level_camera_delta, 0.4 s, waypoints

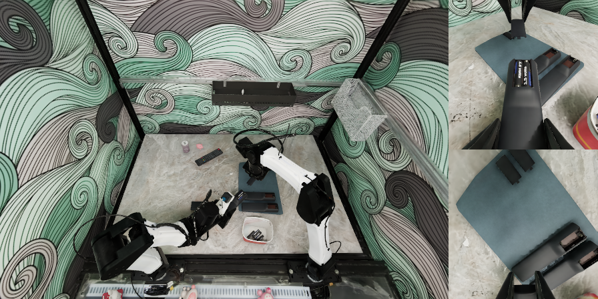R 164 771 493, 17 96 22, 77 1 -63, 23. L 38 808 351, 63 45 63, 71 0 -71, 44. Camera 901, 1 77 64, 100 -2 0

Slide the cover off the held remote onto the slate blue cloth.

R530551631514442490496 L501499500500500500456
